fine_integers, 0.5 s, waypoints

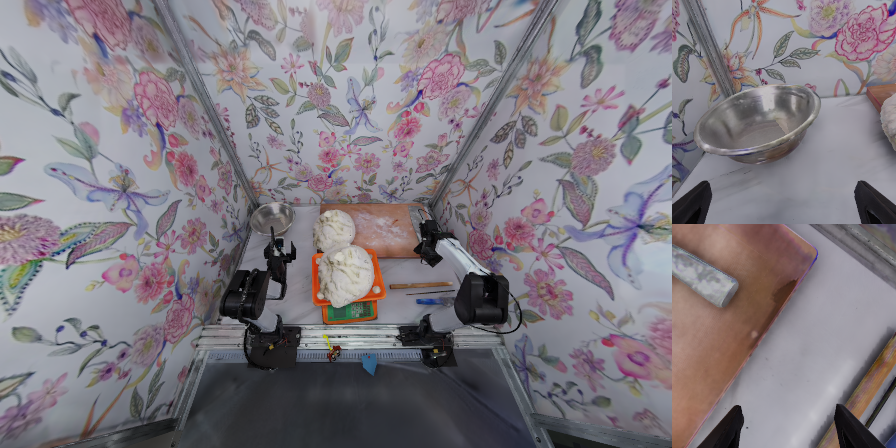R 306 -367 107, 21 -31 -93, -81 -58 2, 62. L 368 323 131, 98 16 -9, 14 -97 -20, 93. Camera -127 59 893, 63 0 -78, 0 -100 0
30569,-36734,10695,25932,-13221,4977,6180,36847,32348,13059,-21562,373,-19352,9320

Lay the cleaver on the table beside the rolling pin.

43776,-39520,9338,30234,-3066,6286,6640,36852,32351,13075,-21557,371,-19358,9320
